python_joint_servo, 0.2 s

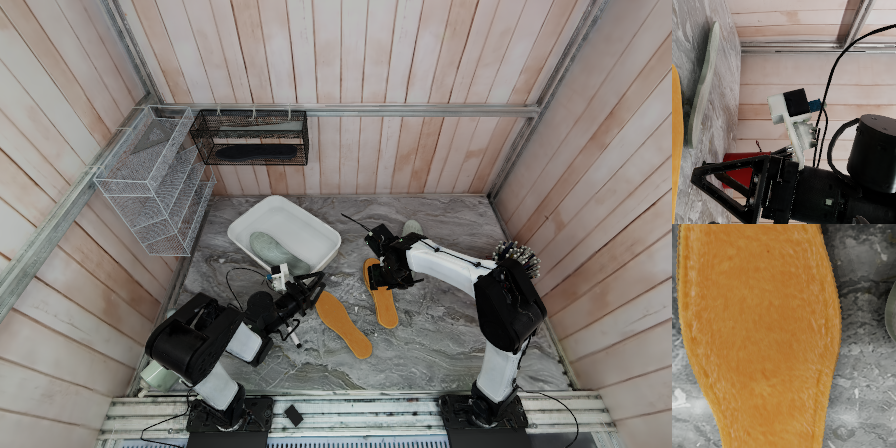R joints 35 107 77 -50 6 29, 322 -104 72, 19 1 -98, 9 -100 0, 75. L joints -26 94 11 83 23 -90, 290 90 152, 66 -75 -2, 2 -1 100, 52. Camera -122 49 892, 64 0 -77, -1 -100 0
right.servo_j([0.608, 1.869, 1.336, -0.866, 0.112, 0.510])
right.gripper.move(0.075)
left.servo_j([-0.450, 1.646, 0.185, 1.442, 0.394, -1.568])
left.gripper.move(0.052)

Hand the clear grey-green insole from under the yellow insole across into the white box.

right.servo_j([0.494, 1.906, 1.454, -0.961, 0.111, 0.501])
right.gripper.move(0.081)
